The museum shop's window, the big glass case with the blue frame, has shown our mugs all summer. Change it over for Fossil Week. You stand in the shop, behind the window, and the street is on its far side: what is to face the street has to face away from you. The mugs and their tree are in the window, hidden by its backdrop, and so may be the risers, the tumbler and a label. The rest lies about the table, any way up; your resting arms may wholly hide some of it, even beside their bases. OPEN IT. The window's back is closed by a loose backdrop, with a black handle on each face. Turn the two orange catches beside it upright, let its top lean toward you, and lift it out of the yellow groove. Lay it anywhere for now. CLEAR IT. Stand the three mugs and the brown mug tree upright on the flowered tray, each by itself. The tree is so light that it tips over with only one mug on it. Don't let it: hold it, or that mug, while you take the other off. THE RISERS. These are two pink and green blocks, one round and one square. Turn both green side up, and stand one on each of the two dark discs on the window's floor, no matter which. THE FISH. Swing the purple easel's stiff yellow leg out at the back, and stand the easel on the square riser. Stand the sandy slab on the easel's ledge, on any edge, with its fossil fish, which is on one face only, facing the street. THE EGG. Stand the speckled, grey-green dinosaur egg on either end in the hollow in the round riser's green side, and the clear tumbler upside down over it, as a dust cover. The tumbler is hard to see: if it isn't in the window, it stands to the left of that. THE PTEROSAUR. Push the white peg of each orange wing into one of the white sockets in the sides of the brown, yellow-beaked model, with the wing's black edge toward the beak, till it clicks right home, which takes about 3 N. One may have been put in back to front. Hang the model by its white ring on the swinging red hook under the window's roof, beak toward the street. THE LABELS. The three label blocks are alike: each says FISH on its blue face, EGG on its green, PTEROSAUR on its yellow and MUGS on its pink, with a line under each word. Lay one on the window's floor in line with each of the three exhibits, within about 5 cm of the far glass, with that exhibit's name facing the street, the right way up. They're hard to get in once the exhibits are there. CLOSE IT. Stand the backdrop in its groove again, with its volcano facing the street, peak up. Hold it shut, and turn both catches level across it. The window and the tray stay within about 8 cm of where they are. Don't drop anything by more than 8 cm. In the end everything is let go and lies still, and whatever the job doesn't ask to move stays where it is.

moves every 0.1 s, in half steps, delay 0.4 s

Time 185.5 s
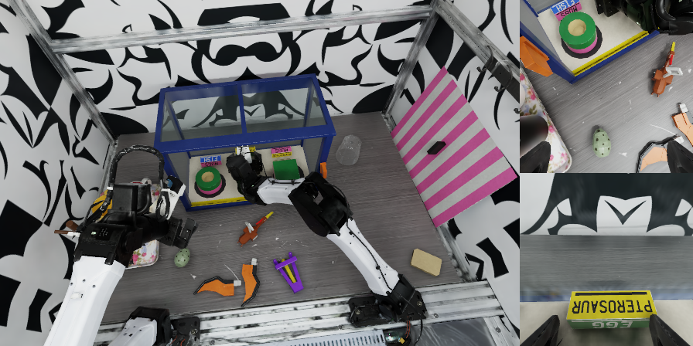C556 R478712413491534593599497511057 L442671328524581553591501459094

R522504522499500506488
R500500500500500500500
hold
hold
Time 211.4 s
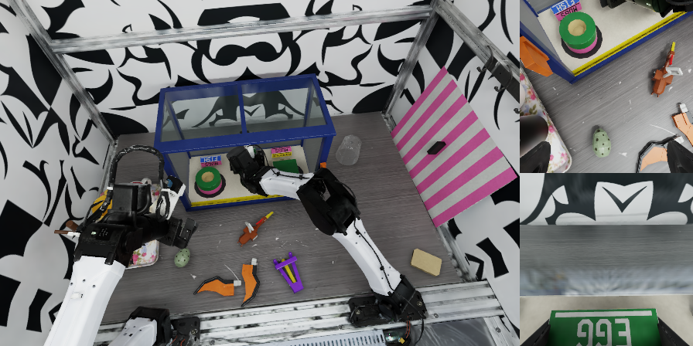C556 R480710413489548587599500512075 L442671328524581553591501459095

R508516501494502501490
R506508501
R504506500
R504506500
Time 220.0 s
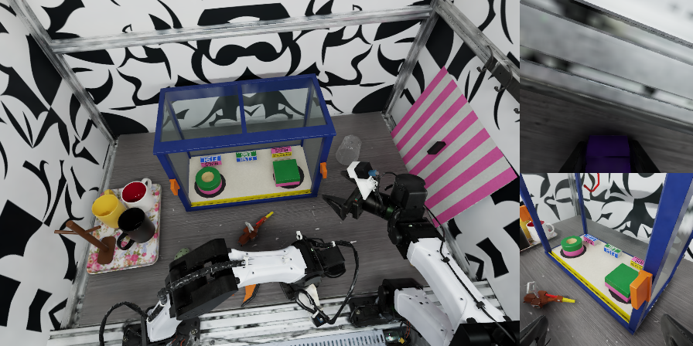C556 R544668351425526561563500578095 L520722297500600501409501459034

L496420496498500502490
L502396500500496498490
L506384503494474481490
L507376507487450467490
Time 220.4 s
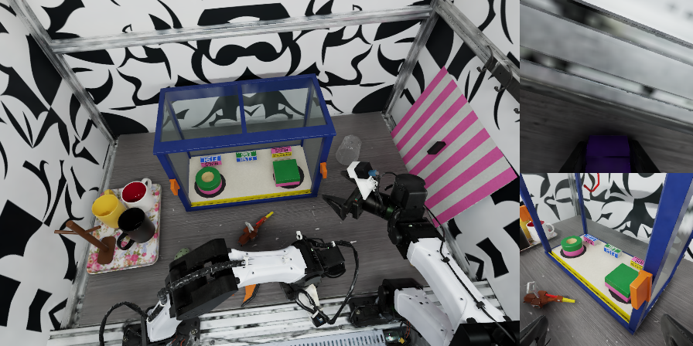C556 R544668351425526561563500578095 L519721296499600500409499459034

L507384515478424454490
L508400523471410445490
L508416525463404441490
L516420527458402434490
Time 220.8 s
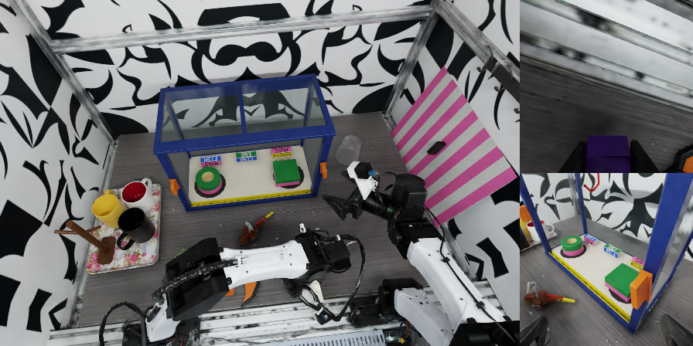C556 R544668351425526561563500578095 L521709297504600498412502452034

L519408534454406428490
L525394538453408420490
L522382544449416413490
L520374544448422407490
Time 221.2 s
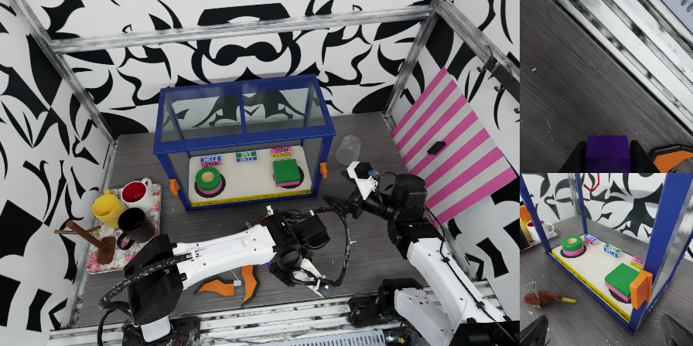C556 R544668351425526561563500578095 L517698301529595491446509416034

R475488484497488516500 L510364545446432401490
R451476468493474532500 L500354542449440395490
R418472433484452549470 L486342545451450391490
R394466404477432560470 L474334546457456390490
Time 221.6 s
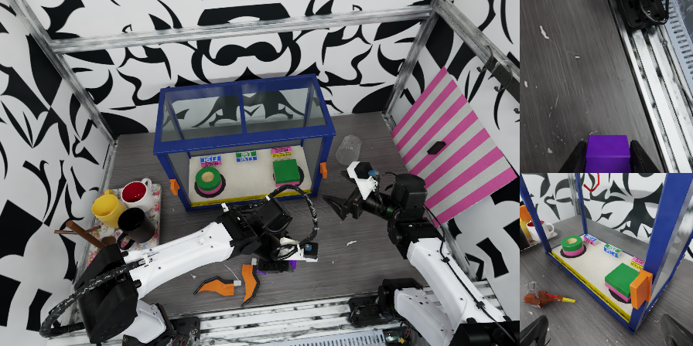C556 R544668351425526561563500578095 L514689307563577493493496400034

R384470378465418559460 L466340543468466401490
R387466364459410553473 L463352537478476412490
R403464367460414541485 L470378523492486433490
R423468375465422531500 L473406514500492452490
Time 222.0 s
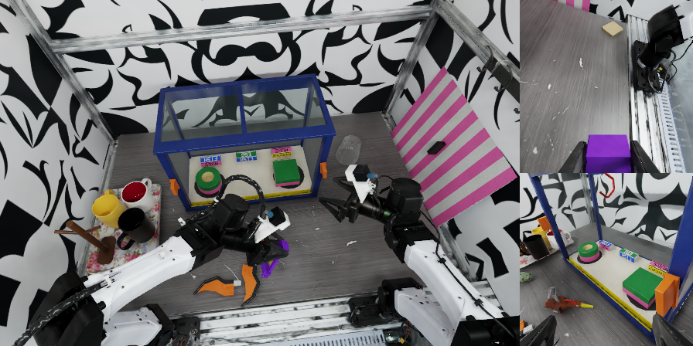C556 R535668344413516546549517586066 L508678313590543504521464409034

R448472403476442520500 L484424501507498466490
R466482427483458513500 L490436497512498477490
R484482456491476507500 L496446496514500481490
R492488475496486504500 L496454496515500485490
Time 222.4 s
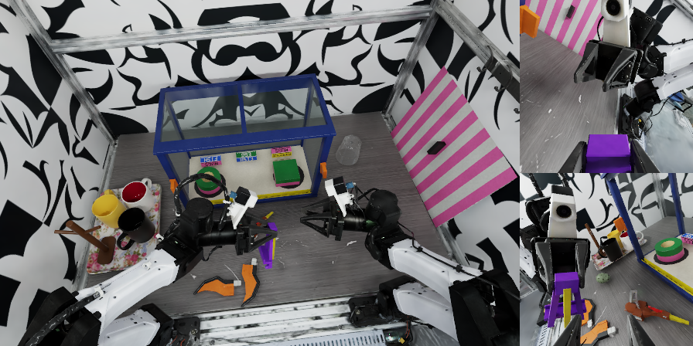C556 R518669325400502504504547588040 L503668319598516514520444420034

R497492488498492502500 L496458498515500487490
R499496492500494502500 L496462498515498489490
R499496492 L496466500513498491490
R497498494 L496476500511498493490
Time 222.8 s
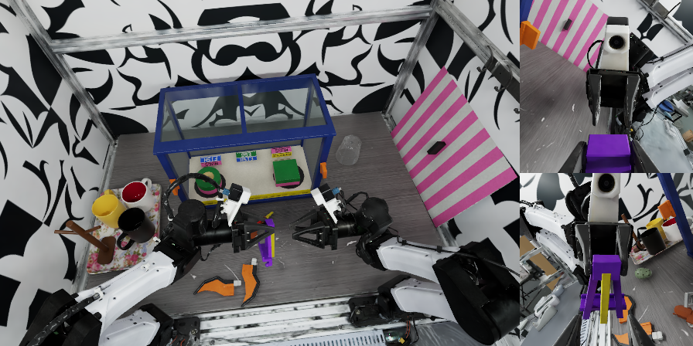C556 R514667317401497488488553584039 L502664319599510514517442420034

R499500494 L498488502506498497490
R498500496
hold
hold
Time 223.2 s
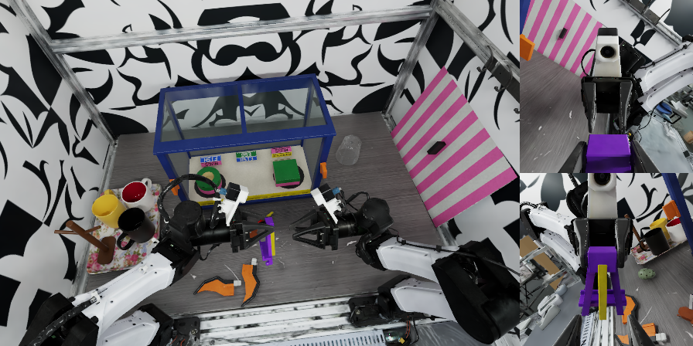C556 R514667317401496487486553584039 L502660319599505514514446417034

hold
hold
hold
R490502501
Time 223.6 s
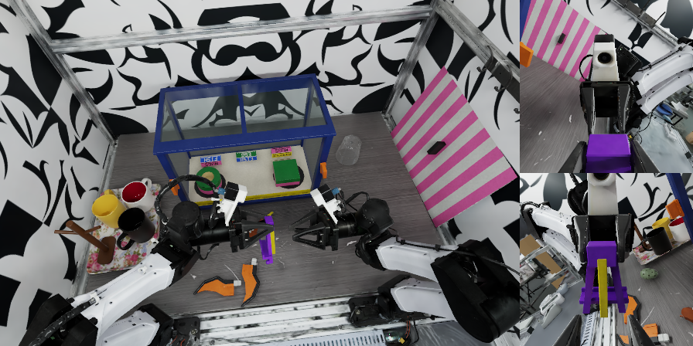C556 R514666316401496485485553583039 L502659319599504514514447417034

R480500502500502498500
R464498499
R453492506502508498500
R447484509504508500500
R449484514504510500500
R458488518504510500500
R468490519504510500500
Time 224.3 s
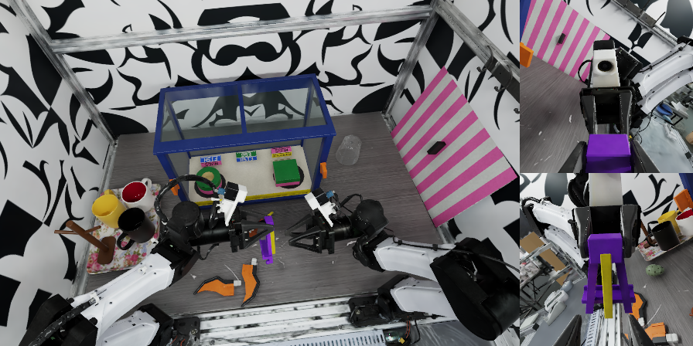C556 R510668312402497481483555582039 L502659319599504514514447417034

R480490520504510500500
R488490519506510501500
R492490517506508501500
R495488516506506503500
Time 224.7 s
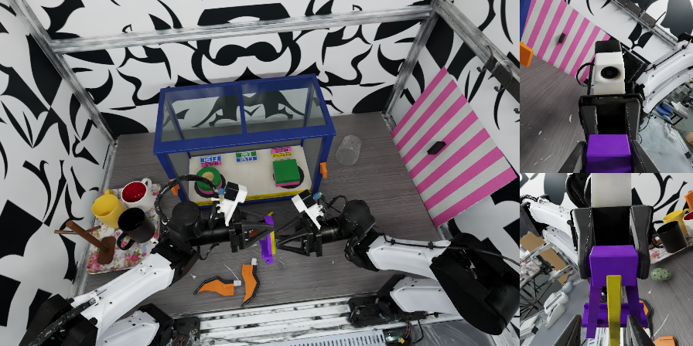C556 R503667312402498481483555582039 L502659319599504514514446417034

R495486514506506503500
R495484512506504503500
R495488510506504503500
R497492506
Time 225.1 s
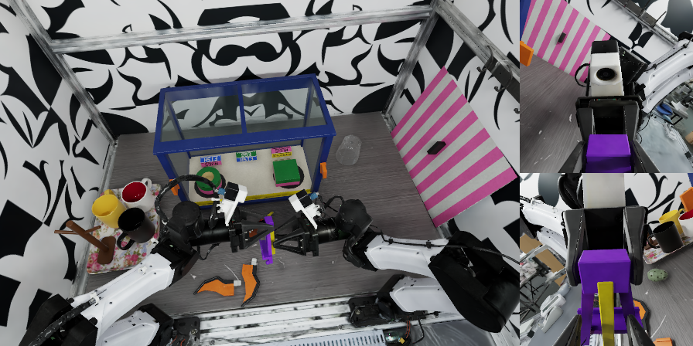C556 R502667312401499483485555582039 L502660319599504514514446417034

R500496502
hold
hold
R500496498
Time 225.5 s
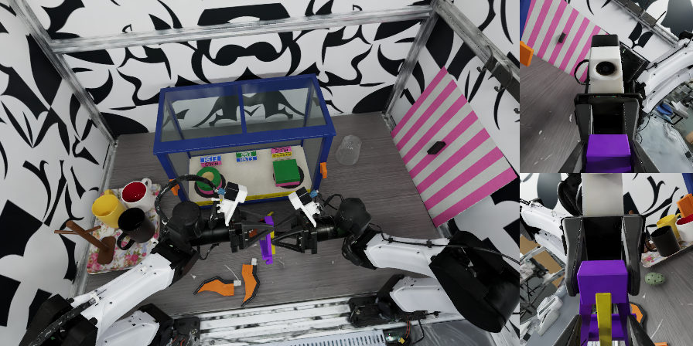C556 R501666314401498485486553583039 L502660319599504514514446417034

hold
hold
R500498500500500500461
R500500500500500500461
R500500500500500500484
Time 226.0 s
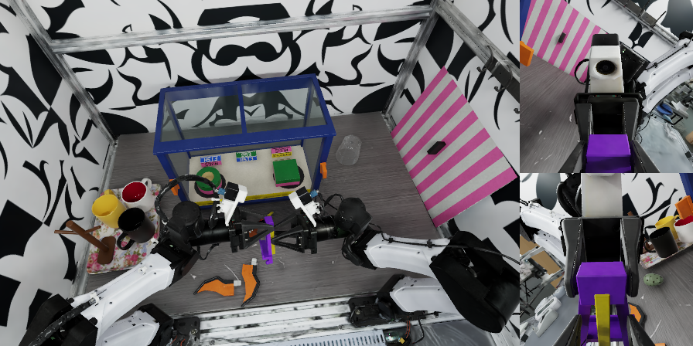C556 R501666314401498485486553584039 L502660319599504514514446417034

R500500500500500500492
R500500500500500500492
R500500500500500500492
hold
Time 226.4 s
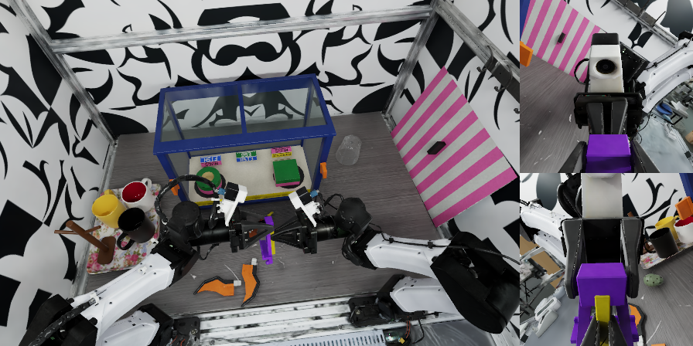C556 R501666314401498485487553584009 L502659319599504514514447417034

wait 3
R502506500498498496492
R504510498497494490492
R506514499497492484492
R508518497498488480492
R510520495496486478492 L502504502
R510520495496486478492 L502504502
R511520493496486478492 L502504502
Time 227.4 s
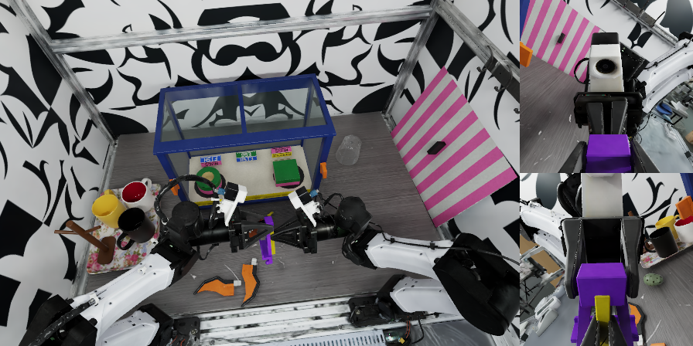C556 R501665314401500484487553584009 L502659318599504514514447416034

R511518493498486478492 L502504502
R513518493498486478492 L502504502
R513518493498486478492 L502504502
R513516493498488480492 L502504502
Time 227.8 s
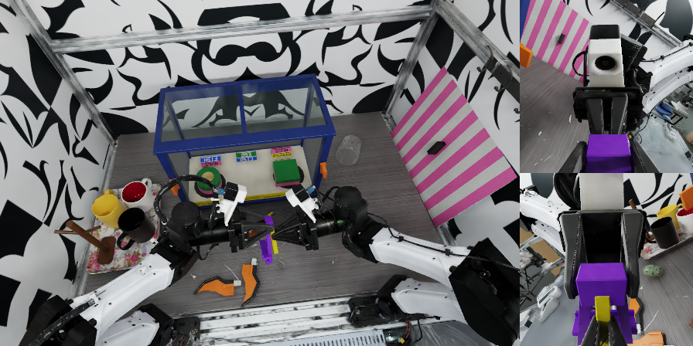C556 R502665314403509479487553584009 L502659318599504514514447416034

R513516491498488480492 L502504500
R513518491496486480492 L502506502
R513516493496486480492 L500506502
R515516491496486478492 L500506502
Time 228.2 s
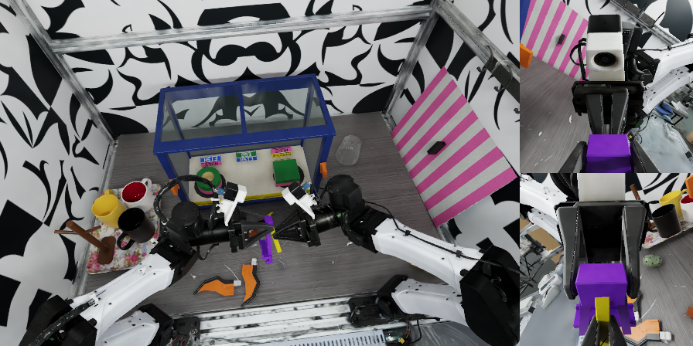C556 R503665314405518474487552584009 L502659318599503514514448416034

R515514491496486478492 L500504502
R515514491496484478492 L500504502
R517514491496484478492 L500504502
R515512489498482476492 L500504502
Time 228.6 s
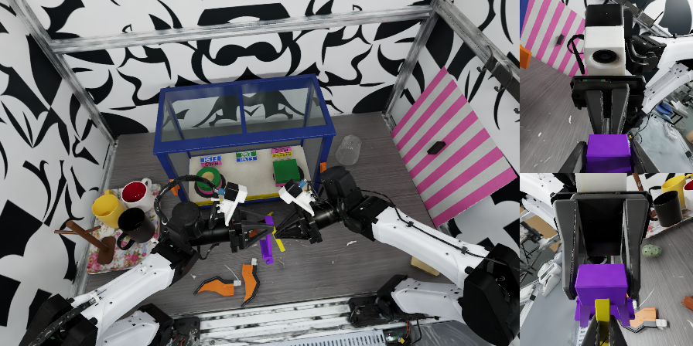C556 R504665314409527469487552584009 L502659318599503514513448416034

R515510489498482474492
R513508493498484476492
R512504497500486476492
R508504499500490482492
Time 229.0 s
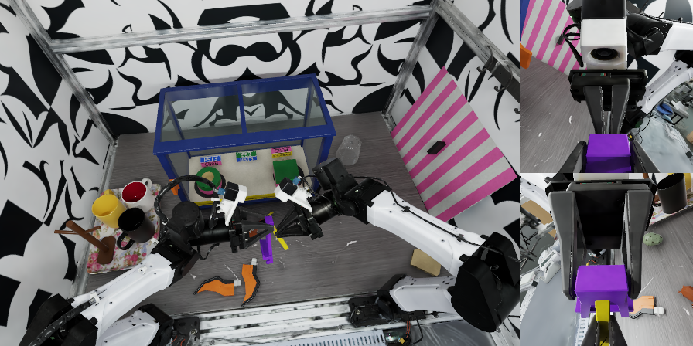C556 R505665315415537463487552584009 L502659319599504514514448416034

R506502501499492486492
R504502500497494492492
R502504498497496494492 L500504498
R502506496494498495492 L500506496
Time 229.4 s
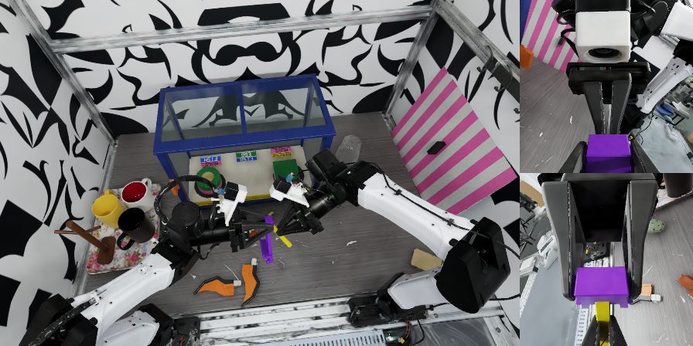C556 R505664315422547458486552584009 L502659319599503515514448416034

R502504496 L500506496
R502504496 L500504496
R502504496 L500504496
R502504496 L500502496
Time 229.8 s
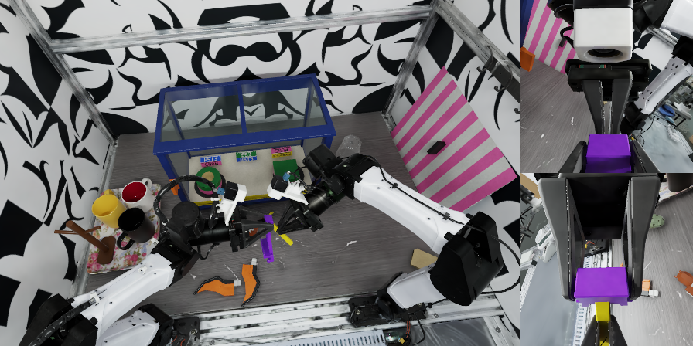C556 R505664316424549458486551585009 L502659319599503515515448416034

R502502498
hold
hold
hold
hold
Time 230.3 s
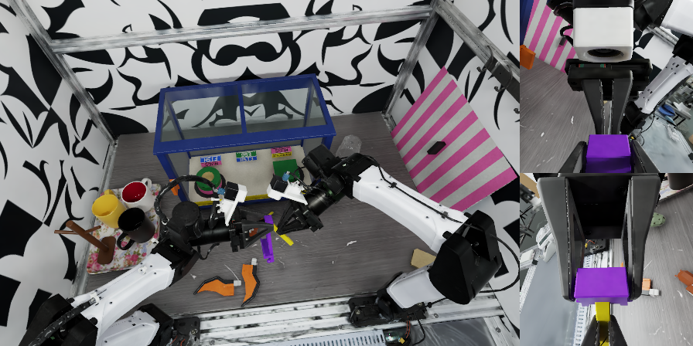C556 R505664316424549457486552584009 L502659319599504515515448416034

L500498498500502500528
L500498500500500500528
L500498500500500500525
L500482500510500495500
L500474500515500493500
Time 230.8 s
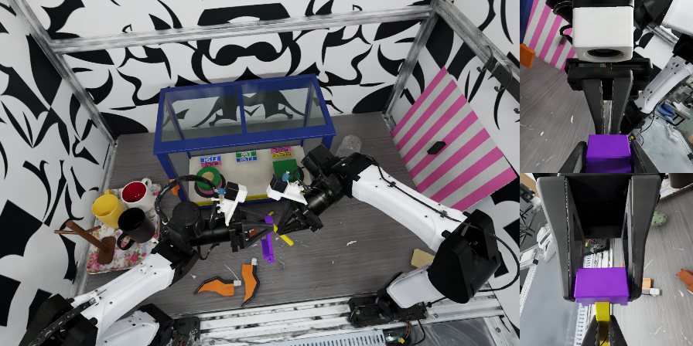C556 R506665316425549456486552584009 L502660319599504515515447417037

L500474500515500493500
L500476500513500493500
L486480497510502495500
L474486494508502497500
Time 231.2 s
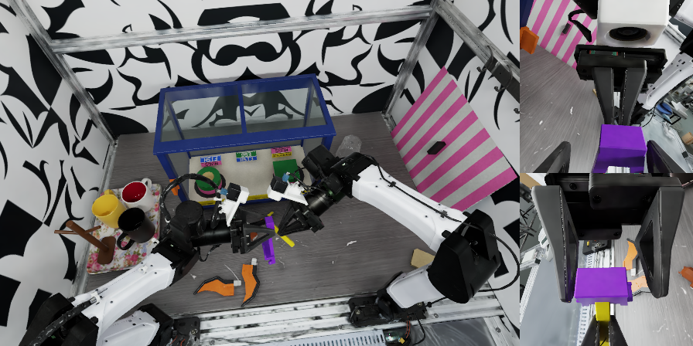C556 R506665315425550456486554583009 L502663319599508515517442420061

L459490490506502499500
L449498484
L455506482
L465512483496504504500
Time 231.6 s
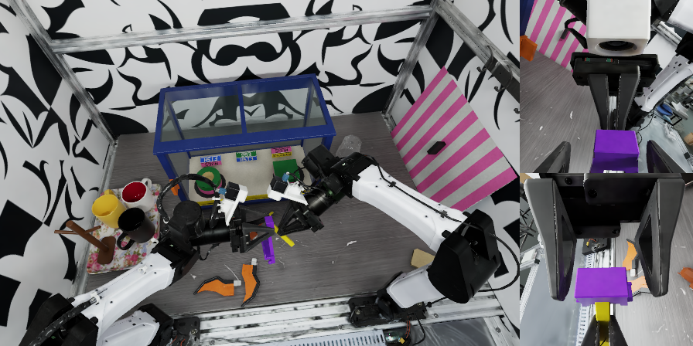C556 R506665315425549456486553584009 L501660320599505516516445418061

L483516484494506503500
L493520487494504503500
L499518490494504503500
L499516494494502503500
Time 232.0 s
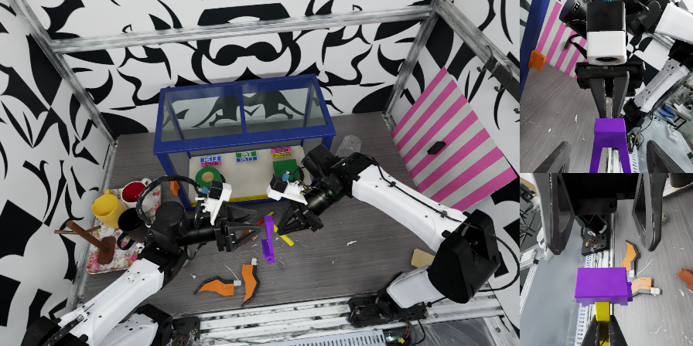C556 R506665316425549456486553584009 L493657319599502517516448416061

L499514494496502504500
L498514496
L498512496
L498508498
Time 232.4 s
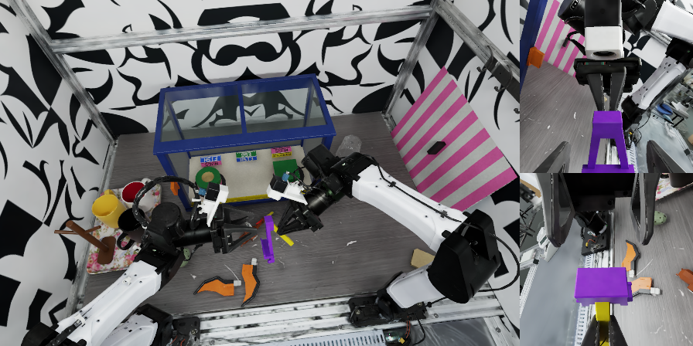C556 R506665316425549456486552584009 L492657318599503516515448416061

L498504498
hold
hold
hold
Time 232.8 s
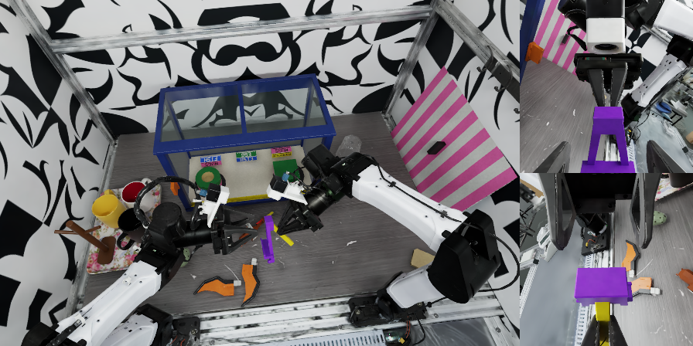C556 R506665316425549456486552584009 L492659318599504515515446417061

hold
hold
R497518530521510494492 L491522511489490509500
R493536560539520487492 L482542521476482520500
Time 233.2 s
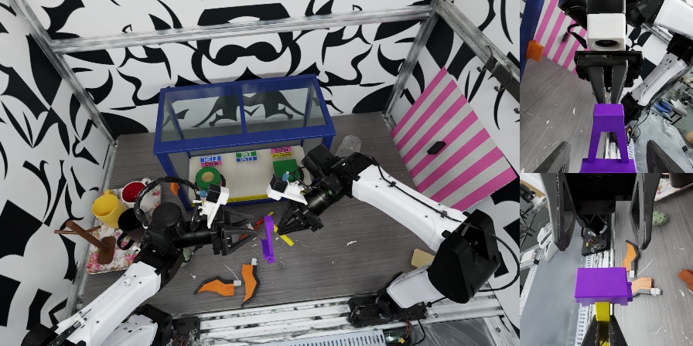C556 R505664316425549456486553584009 L492659317599505515515446417061

R492540610566542484492 L460562527465468537500
R491534650586560481492 L443572529460458549500
R494518680594580486492 L421572527460452565500
R497504700595594490492 L404580520457450579500
R504500705587606495492 L381584508455452597500
R510492708580614503492 L362584492456458611500
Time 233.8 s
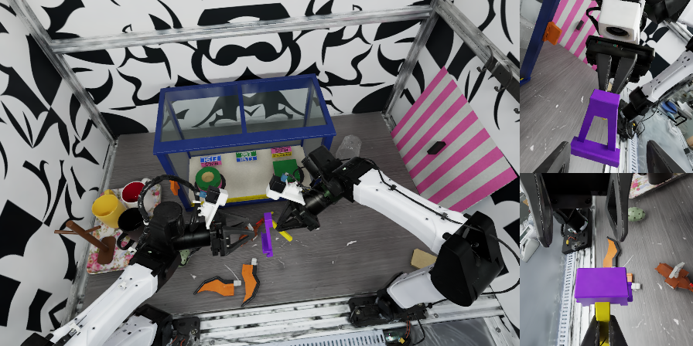C556 R505672324425561476500537593009 L487666320595520525532439427061

R519488696571620514492 L351578481455472621500
R526486687564622524492 L342574470453482624500
R537480672555620533492 L352562469452494614500
R546466663552618543492 L364546468455504602500
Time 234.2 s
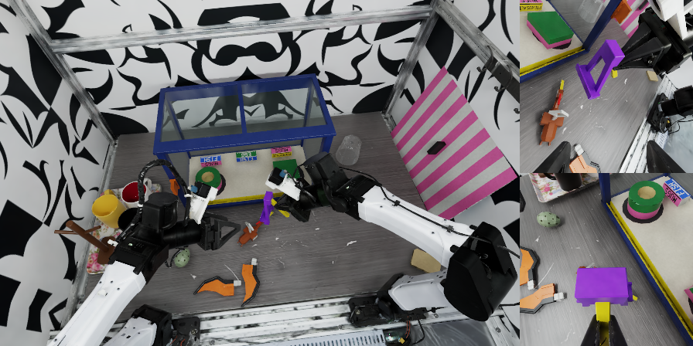C556 R506681346433568530540500592009 L473672324572557540569449449061

R557446652552610551492 L400526477465506575500
R564438638551604555492 L429512484475506552500
R559444606544584548492 L455502488485504533500
R549450583539566540492 L473498492490502519500
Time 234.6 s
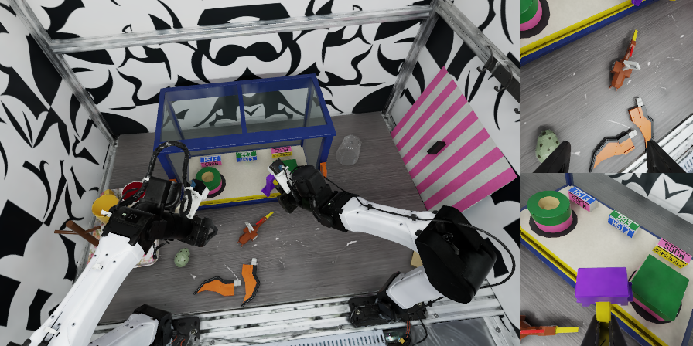C556 R508690368457556571579486559009 L454680324528592527590484461061

R533462557532544529492 L482496494495500512500
R520480542524530520492 L488496497495500508500
R516478529521522514492 L490496499497498508500
R514474523517518510492 L492496501497498506500
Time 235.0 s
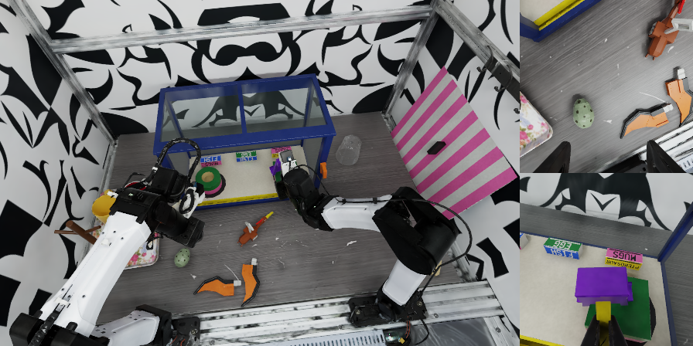C556 R514693381479541589596493526009 L447681322512598518591497458061

R517472517515516507492 L494496501
R517472517513516507492 L496498500
R517474516513516507492
R517476516512516505492
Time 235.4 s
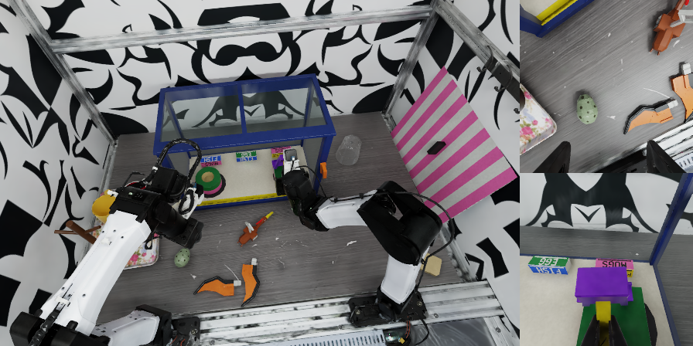C556 R514693385483535592598498519009 L446681322509598517591499458061

R515478513510514505492
R511482511508510503492
R507484509506506503492
R503490506
